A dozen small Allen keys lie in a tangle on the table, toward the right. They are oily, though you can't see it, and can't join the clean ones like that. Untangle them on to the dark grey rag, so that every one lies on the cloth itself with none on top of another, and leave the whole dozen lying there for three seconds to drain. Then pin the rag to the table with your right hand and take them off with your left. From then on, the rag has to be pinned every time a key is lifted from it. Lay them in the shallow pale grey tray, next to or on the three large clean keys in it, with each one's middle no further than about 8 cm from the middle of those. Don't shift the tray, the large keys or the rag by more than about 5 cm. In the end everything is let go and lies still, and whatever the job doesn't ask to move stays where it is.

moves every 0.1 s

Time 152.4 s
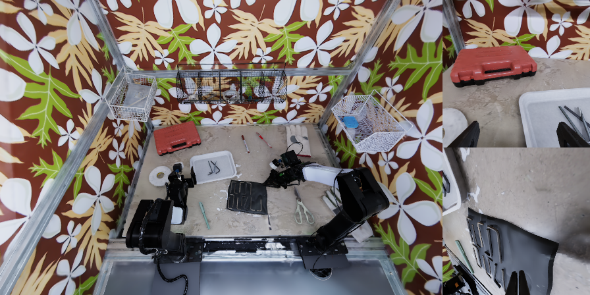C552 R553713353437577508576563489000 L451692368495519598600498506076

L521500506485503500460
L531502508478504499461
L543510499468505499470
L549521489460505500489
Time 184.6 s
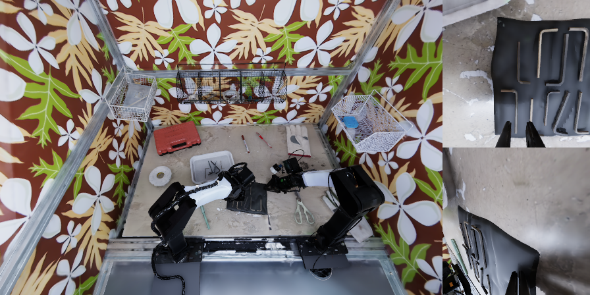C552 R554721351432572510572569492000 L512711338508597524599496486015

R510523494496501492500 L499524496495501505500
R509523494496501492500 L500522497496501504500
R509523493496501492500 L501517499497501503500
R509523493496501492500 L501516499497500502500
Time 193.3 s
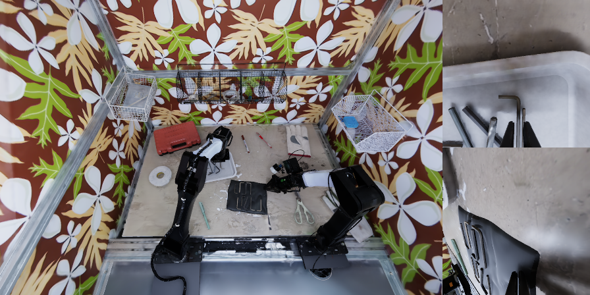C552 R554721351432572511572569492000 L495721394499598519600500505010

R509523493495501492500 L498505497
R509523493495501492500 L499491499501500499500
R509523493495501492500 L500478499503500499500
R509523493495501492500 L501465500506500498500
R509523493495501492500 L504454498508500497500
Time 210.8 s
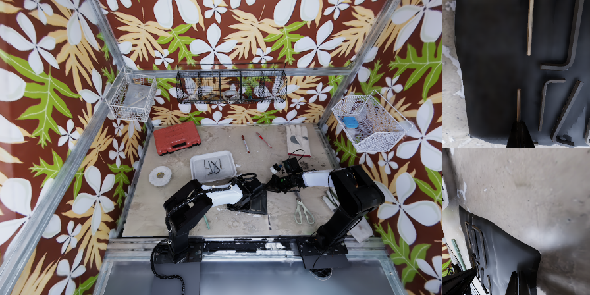C552 R554721351432572511572569492000 L517722330500598518599502487002

R509521495495501492500 L498503498
R509521494496501492500 L498503498
R508521494495501492500 L498503498
R508521494495501492500 L498503498
R509521494495501492500 L498503498
R509521495495501492500 L498503498
R509521495495501492500 L498503498
R509521494495501492500 L498503498
R509521494496501492500 L498502498
R509521494495501492500 L498502498
R509521494495501492500 L498497498501501500499
R509521494495501492500 L499491499502501499499
R509521494495501492500 L499479501503500496499
R509521494495501492500 L499467503505500494499
R508521494495501492500 L496458514507499492499
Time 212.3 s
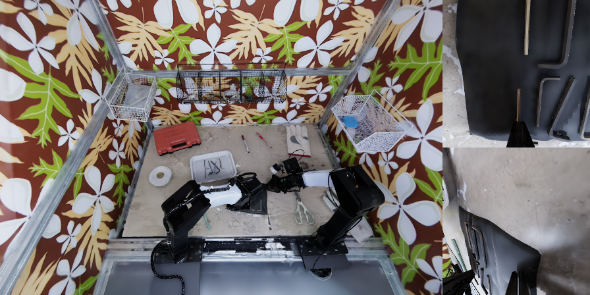C552 R554721351432572511572569492000 L517719330503598519599499487002

R509521494495501492500 L493453524509498492499
R509521494495501492500 L486462540508497495499
R509521494495501492500 L482470550507497498499
R509522494495501492500 L476477561505497500499
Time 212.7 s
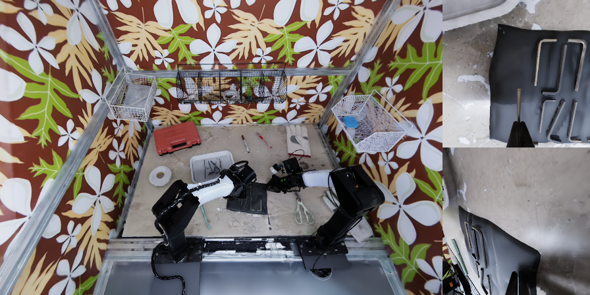C552 R554721351432572511572569492000 L513711343507597525600494493002

R509521494495501492500 L471484565504498502499
R509521494495501492500 L462490566502498503499
R509521494495501492500 L456491565502499503499
R509522494495501492500 L450489562502499502499
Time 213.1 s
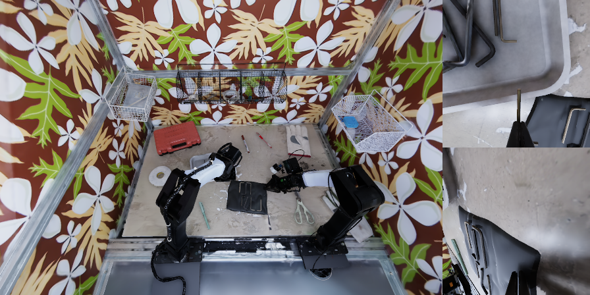C552 R554721351432572511572569492000 L500711365503597526600496501002

R509522494495501492500 L448488560502500502499
R509522494495501492500 L448491551501500502499
R509521494496501492500 L449495545500501502499
R509522494495501492500 L457501533498502502499
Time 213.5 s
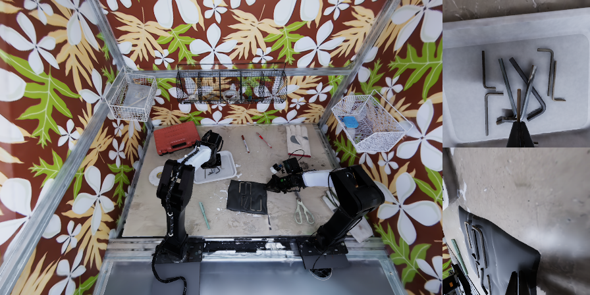C552 R554721351432572511572569492000 L483712383501597526600497507002

R509522494495501492500 L464505525497502502499
R509522494495501492500 L478505515498503502499
R509522494495501492500 L488502508499503501499
R509522493495501492500 L496495505500503501499
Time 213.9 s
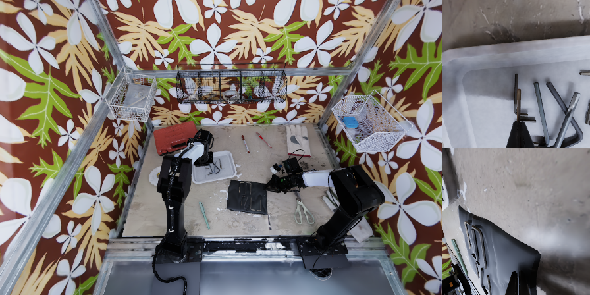C552 R554721351432572511572569492000 L474717387499598521600500508002

R509522493495501492500 L500490505501503500499
R509522493495501492500 L501489505502502500499
R509522493495501492500 L500489504
R509522493495501492500 L500489504
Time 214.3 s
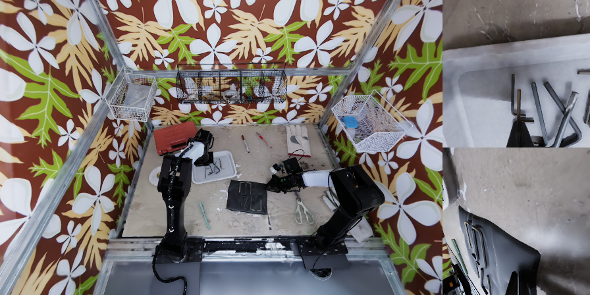C552 R554721351432572511572569492000 L475717387500598521600499506002

R509522494495501492500 L500489504
R509522494495501492500 L500489504
R509522494495501492500 L500491503
R509522493495501492500 L499493501
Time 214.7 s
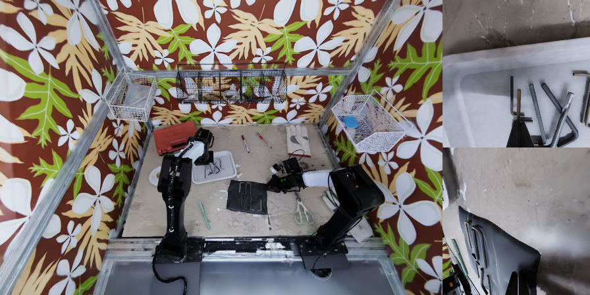C552 R554721351432572511572569492000 L475716388500598521600499506002

R509522493495501492500 L499494500
R509522493495501492500 L499494501
R509522494495501492500 L500494501
R509522493495501492500 L500494502
R509522493495501492500 L500494502
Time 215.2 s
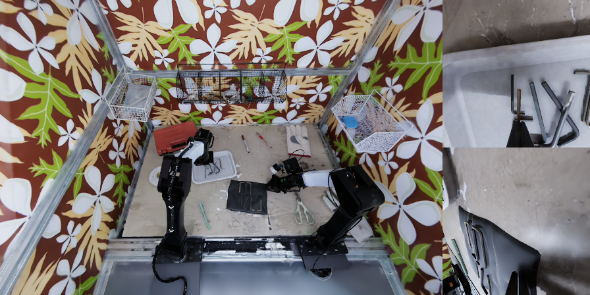C552 R554721351432572511572569492000 L475716387500598521600499505002

R509522493495501492500 L499495502
R509522493495501492500 L499496501
R509522493495501492500
R509522493495501492500
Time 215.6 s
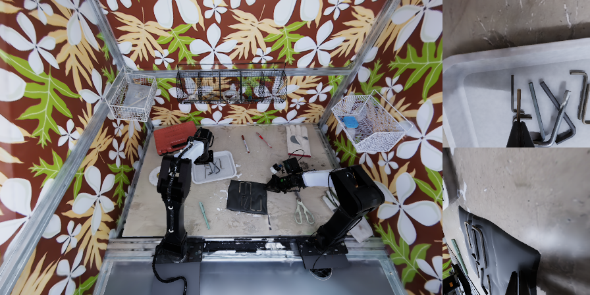C552 R554721351432572511572569492000 L475714388500597522600499505002

R509522493495501492500
R509522493495501492500
R509522493495501492500 L501507500499500501499
R509522493495501492500 L501513499498500501499
R509522493495501492500 L501520499496500501499
R509522494496501492500 L500527499495500501499
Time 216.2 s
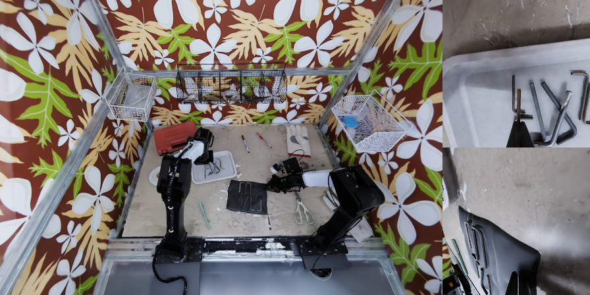C552 R554721351432572511572569492000 L474715388499597522600499506002

R510522493495501492500 L500530499495500501499
R510522493495501492500 L500531498494500501499
R509523493495501492500 L500525498495500501514
R509523493495501492500 L500520498496500501508
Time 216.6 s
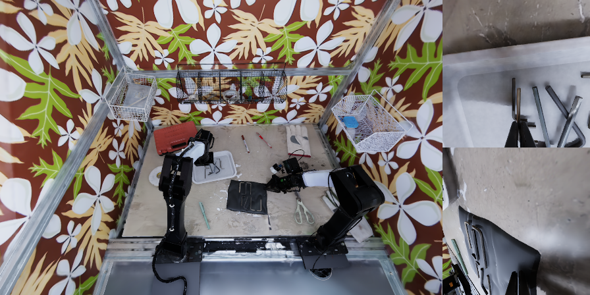C552 R554721351432572511572569492000 L474718388499598520600500506008

R509523493495501492500 L500517499497500500505
R509523493495501492500 L500516499
R509523493495501492500 L500516499
R509523493495501492500 L501517498497500500500
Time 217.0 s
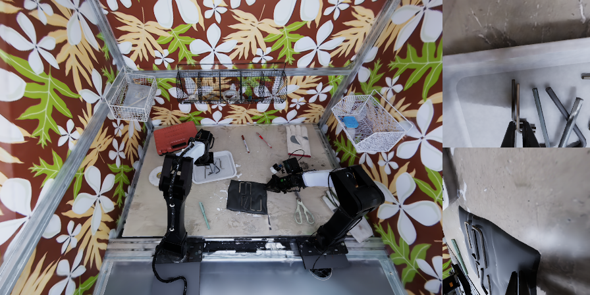C552 R554721351432572511572569492000 L474719388499598520600500506009

R510523493495501492500 L501515498497500500500
R510523493495501492500 L500504498499500500500
R509523493495501492500 L500493499
R509523493495501492500 L501477501504500499500
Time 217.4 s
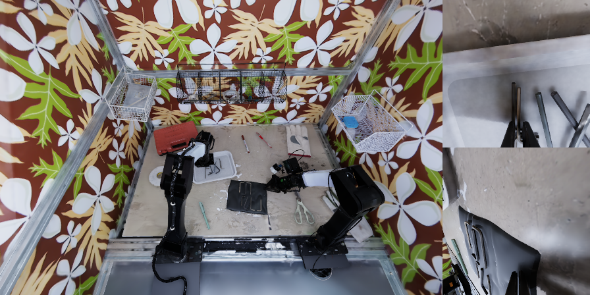C552 R554721351432572511572569492000 L474722388498598518600501506009

R509523493495501492500 L501465501507500499500
R510523493495501492500 L506455500509500498500
R510523493495501492500 L512447498511501497500
R510523493495501492500 L528455490509502497500
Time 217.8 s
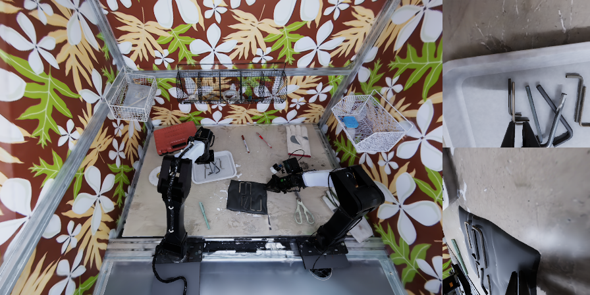C552 R554721351432572511572569492000 L477712389501597526600498504009

R510523492495501492500 L541469481505503497500
R510523493495501492500 L555484469501504498507
R510523493495501492500 L560493461499504498507
R510523492495501492500 L560494455499504498505
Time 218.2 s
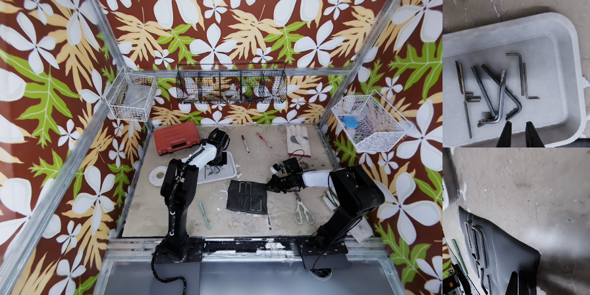C552 R554721351432572511572569492000 L496709381505596527600496495015

R510523492495501492500 L559491453500503498500
R510524492495501492500 L553490453500502498500
R510524492495501492500 L548491453500502499500
R510524492495501492500 L536499456499501500500
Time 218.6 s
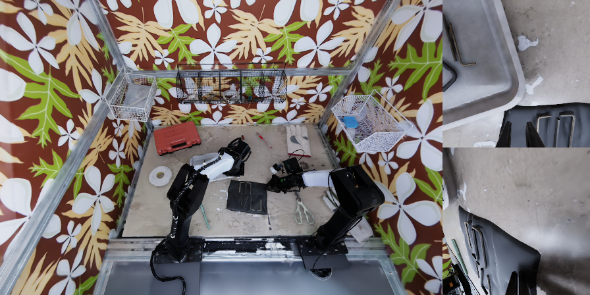C552 R554721351432572511572569492000 L516709366509596525599494486015

R510524492495501492500 L527504459498500502500
R510524492495501492500 L513506471498498502500
R510524492495501492500 L505505481499497502500
R510524492495501492500 L497503489499496502500
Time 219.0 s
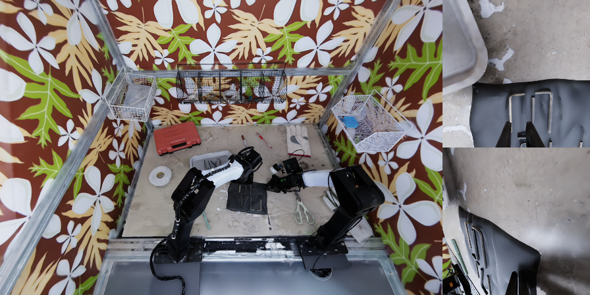C552 R554721351432572511572569492000 L524711357509597523599495484015

R510524492495501492500 L494502494500497502500
R510524492495501492500 L494501497500497502500
R510524492495501492500 L493501497500498502500
R510524492495501492500 L493501497
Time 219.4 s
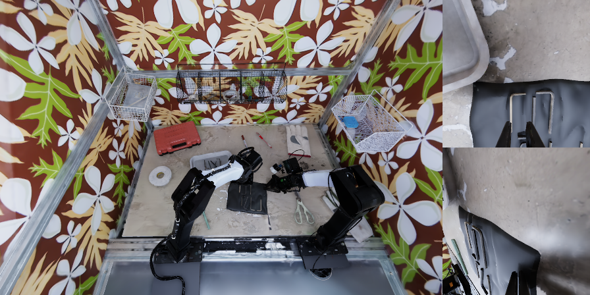C552 R554721351432572511572569492000 L524711357508597524599495485015

R510524492495501492500 L493501497
R510524492495501492500 L495500497
R510524492495501492500 L497498498
R511524492495501492500 L498497499
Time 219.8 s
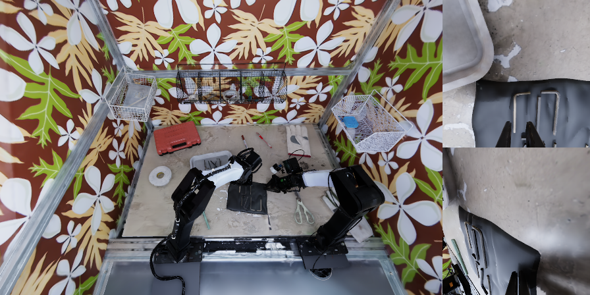C552 R554721351432572511572569492000 L522712356506597523599497486015

R510525492495501492500 L498497499
R511525492495501492500 L499497499
R511525492495501492500 L500496499
R511524492495501492500 L500496500
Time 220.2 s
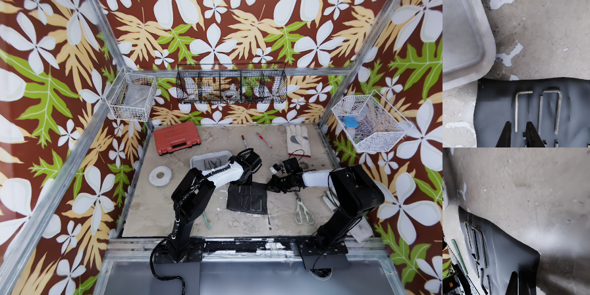C552 R554721351432572511572569492000 L522712356506597523599497487015

R511524492495501492500 L500496500
R511525492495501492500
R511525491495501492500
R511525491495501492500
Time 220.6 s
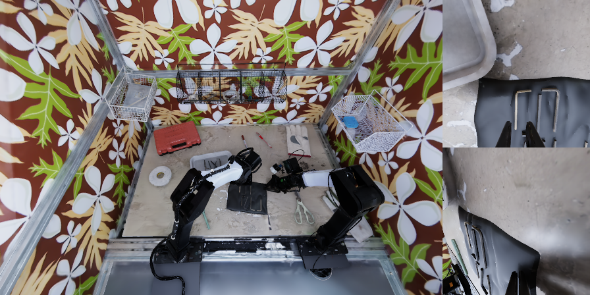C552 R554721351432572511572569492000 L522711356506597524599497487015

R511525491495501492500
R511524492495501492500 L500510499498500502500
R511524492495501492500 L499517498496499503500
R511524492495501492500 L499523497495499504500
R511524492495501492500 L499525497495499504500
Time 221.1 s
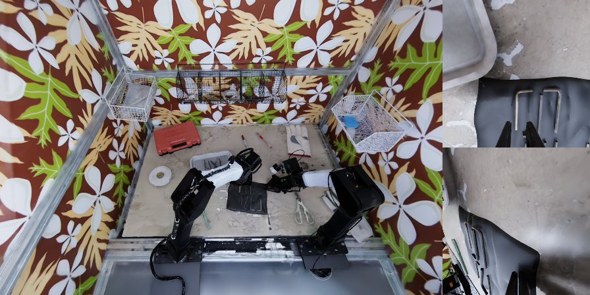C552 R554721351431572511572569492000 L522713356505597523599498487015

R511525491495501492500 L499527497495499504500
R511525491495501492500 L500524498496500503500
R511525491495501491500 L500523498496500503500
R511524491495501491500 L500523499496500503500
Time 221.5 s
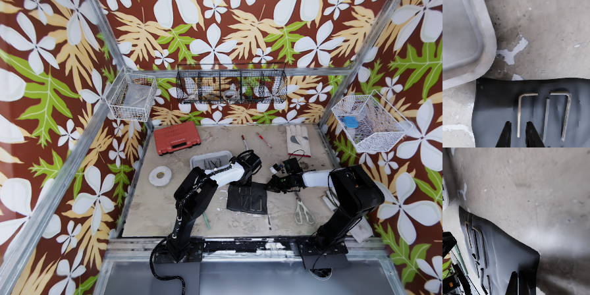C552 R554721351431572511571569492000 L521716355503598520599500488015

R511524491495501491500 L500523499496500503500
R511524492495501491500 L501523499496500503500
R511524492495501491500 L502520499497500502500
R511524492495501491500 L502517500
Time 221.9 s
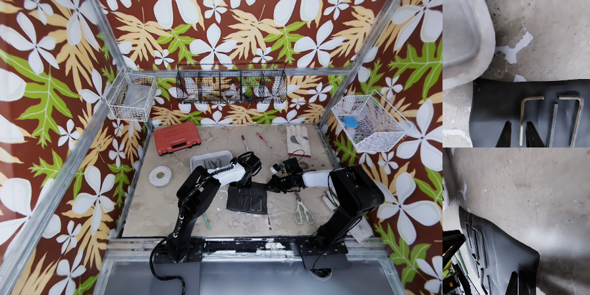C552 R554721351431572511571569492000 L521719355501598518599502488015

R511524492495501491500 L502513501
R511524491495501491500 L502513500
R511524492495501491500 L502513500
R511524492495501491500 L502513500
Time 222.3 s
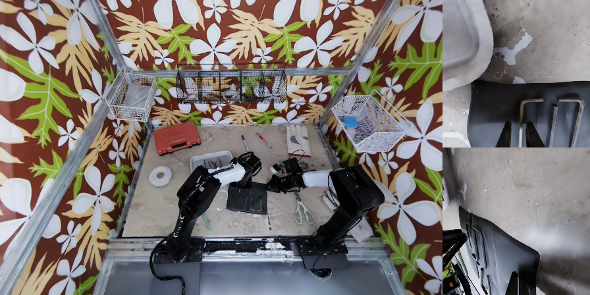C552 R554721351431572511571569492000 L521721355500598518599502488015

R511524492495501491500 L501511500
R511524492495501491500 L502506500
R511524492495501491500 L502504500
R511524492495501491500 L502503500
R511524492495501491500 L502503500
R511524492495501491500 L501503500
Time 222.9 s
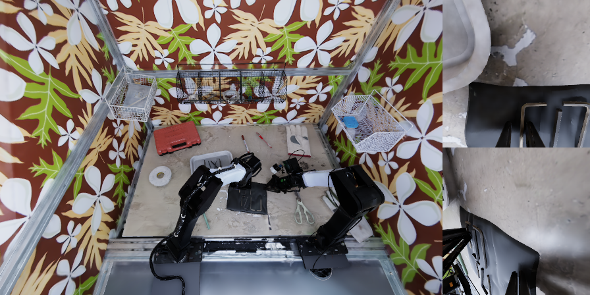C552 R554721351431572511571570492000 L521722355500599517599503488015

R511524492495501491500 L502502500500500499484
R511524491495501491500 L502502500500500499484
R511525491495501491500 L500503499499500500495
R511525492495501491500 L499503499
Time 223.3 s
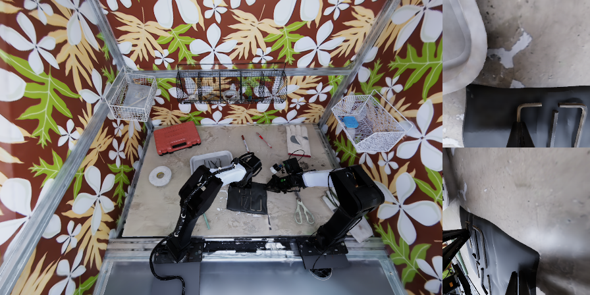C552 R554721351431572511571570492000 L521722355501598518599502488001

R511525491495501491500 L499503499
R511525491495501491500 L499502498
R511525491495501491500 L499502499
R511525491495501491500 L499502499
R511525491495501491500 L499502499
R511525491495501491500 L499502498
R511525491495501491500 L499502498
R511525491495501491500 L499502498
R511525491495501491500 L499502499
R511525491495501491500 L499502499
R511525491495501491500 L499496499500500500499
R511525491495501491500 L499491499501500499499
R511526491495501491500 L500479500503500497499
R511526491495501491500 L500467500505500496499
R511526491495501491500 L500457501507500494499
R512526491495501491500 L500449501508500493499
R512526491495501491500 L491454507508499494499
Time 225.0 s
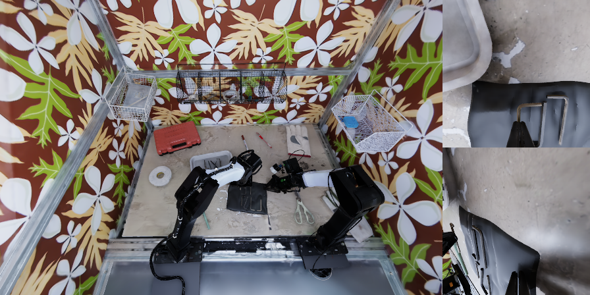C552 R554721351431572511571570492000 L522716356504598521599498488002

R512526491495501491500 L482465512506499496499
R512526491495501491500 L467477521504497499499
R512526491495501491500 L454483528503496501499
R512526491495501491500 L444483533503496501499
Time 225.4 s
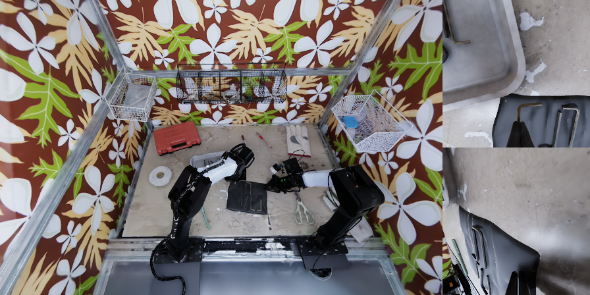C552 R554721351431572511571570492000 L513712364504597524600497494002

R512526491495501491500 L439483533504497500499
R512526491495501491500 L436482531504498500499
R512526491495501491500 L436480529505498500499
R512526491495501491500 L440483525505499499499
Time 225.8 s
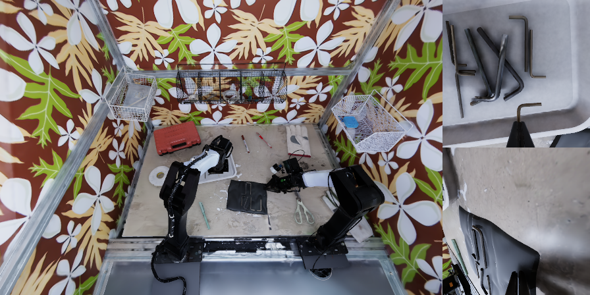C552 R554721351431572511571570492000 L491713374500597523600499504002

R512526490495501491500 L443487520504500499499
R512526491495501491500 L453494513502501500499
R512526491495501491500 L462498510501502500499
R512526491495501491500 L478500505501503500499
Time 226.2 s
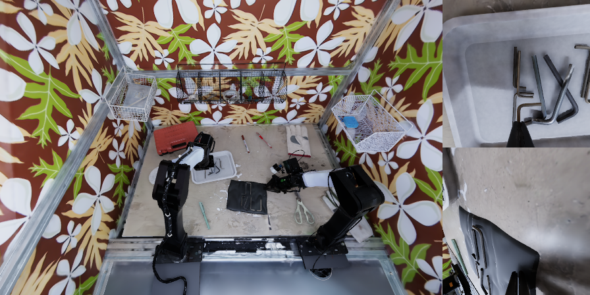C552 R554721351431572511571570492000 L475714380499597523600499509002

R512526491495501491500 L489503502500504500499
R512526491495501491500 L497503499499504500499
R512525491495501491500 L499500499500503500499
R511525491495501491500 L500496499
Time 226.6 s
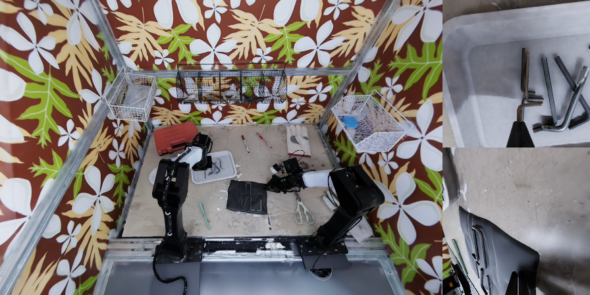C552 R554721351431572511571570492000 L473716380499598521600500507002

R511526491495501491500 L501493500
R511525491495501491500 L501493499
R511525491495501491500 L500493499
R512525491495501491500 L500494499
R511525491495501491500 L500493500
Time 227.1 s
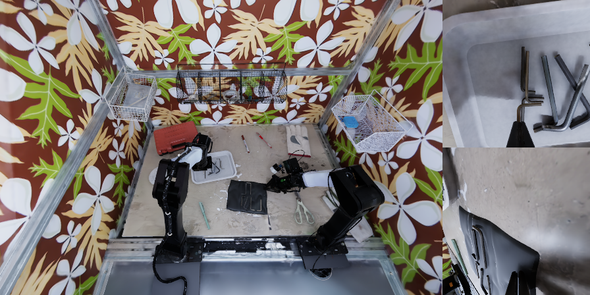C552 R554721351431572511571570492000 L473716380499598521600500506002

R511525491495501491500 L500492501
R511525491495501491500 L500492501
R511525491495501491500 L500493501
R511525491495501491500 L501495501
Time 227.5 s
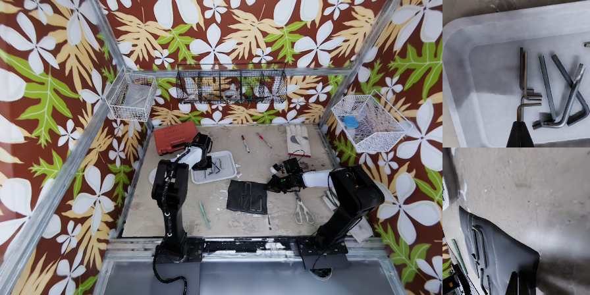C552 R554721351431572511571570493000 L473715380499597522600500505002

R511525491495501491500 L500498500
R511525491495501491500
R511525491495501491500
R511525491495501491500 L500506500498500500499
R511525491495501491500 L501511499
R511525491495501491500 L501517499496500500499
R511525491495501491500 L501524498495500501499
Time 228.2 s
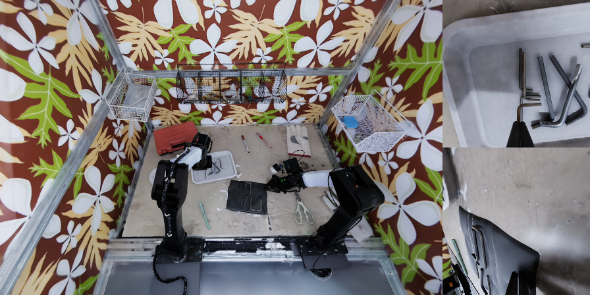C552 R554721351431572511571570493000 L473715380500597523600499505002

R511525491495501491500 L500526498494500501499
R511525491495501491500 L500527498494500501499
R511524491495501491500 L499521498495500501514
R511524491495501491500 L500515499497500501508
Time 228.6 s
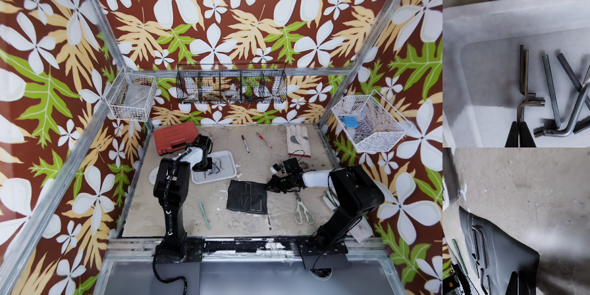C552 R554721351431572511571570493000 L473719379499598520600500505008

R511524491495501491500 L500513500497500501506
R511524491495501491500 L500513499
R511524491495501491500 L499513499497500501500
R511524491495501491500 L499513499497500501500
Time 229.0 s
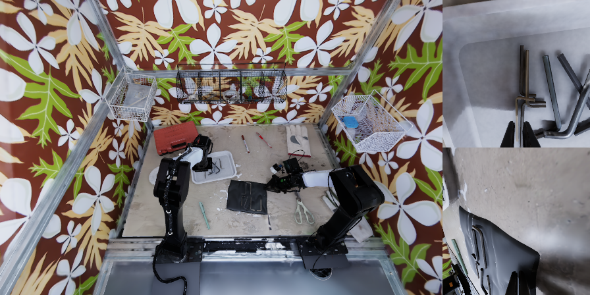C552 R554721351431572511571570493000 L473720379499598519600500505009

R511524491495501491500 L499511499
R511524491495501491500 L500500500500500500500
R511524491495501491500 L500489502502500500500
R511524491495501491500 L500475503505500499500
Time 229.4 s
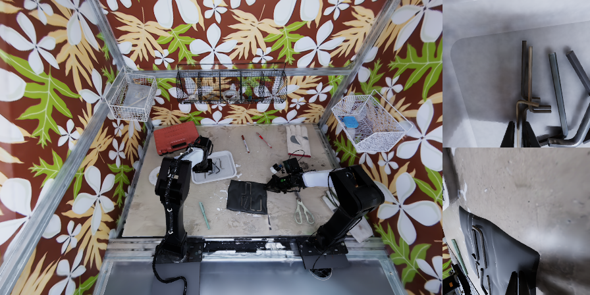C552 R554721351431572511571570493000 L473722379499599517600501505009

R511524491495501491500 L500463504508500499500
R511524492495501491500 L505453503511500498500
R511524492495501491500 L511447501512501497500
R511524492495501491500 L525457493510501497500
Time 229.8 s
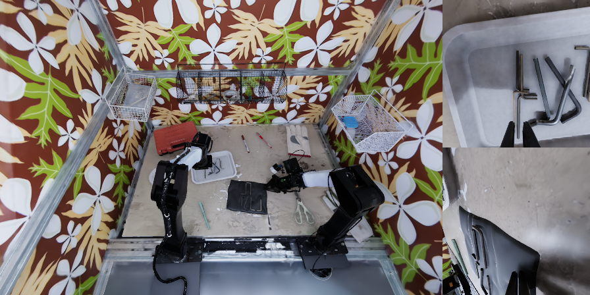C552 R554721351431572511571570493000 L475711380501597526600498504009

R510524492495501491500 L538471484506503497500
R510524492495501491500 L551484472502503498506
R510524492495501491500 L555491465500503498506
R511524492495501491500 L557492458500502498500
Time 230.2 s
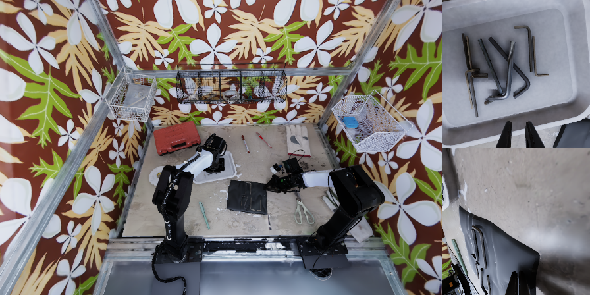C552 R554721351431572511571570493000 L490708374505596527600496496015

R511523492495501491500 L557490455501502497500
R511523492495501491500 L553489451502501497500
R510523492495501491500 L550488450502501497500
R510523492495501491500 L542491451501500498500
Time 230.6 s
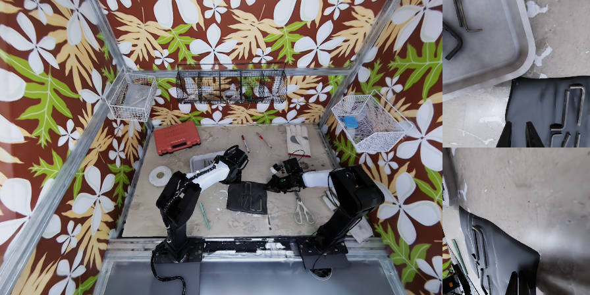C552 R554721351431572511571570493000 L510709357509596525599494487015

R510523492495501491500 L535493452501499499500
R511523492495501491500 L524500457500498500500
R511523492495501491500 L516504462499498502500
R511523492495501491500 L507504476499497502500
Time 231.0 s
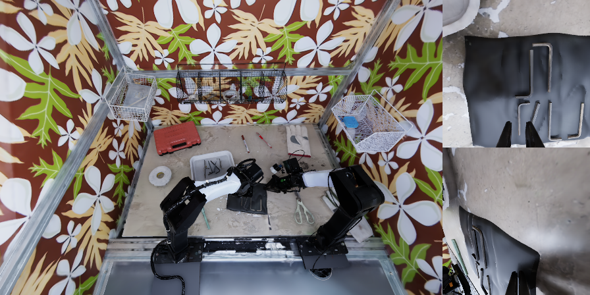C552 R554721351431572511571570493000 L522710342511597523598493482015

R510523492495501491500 L502504486500496502500
R510523492495501491500 L497503493500496502500
R510522493495501491500 L495502496501496503500
R510523493495501491500 L495501498501497503500
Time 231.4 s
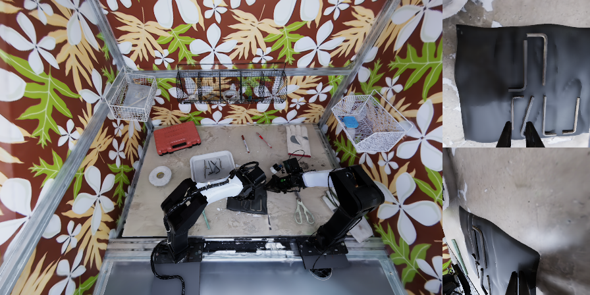C552 R554721351431572511571570493000 L524711339510597523598493484015

R510522493495501491500 L495501498501498503500
R510522493495501491500 L494501499
R511522493495501491500 L494501499
R510522493495501491500 L495501498
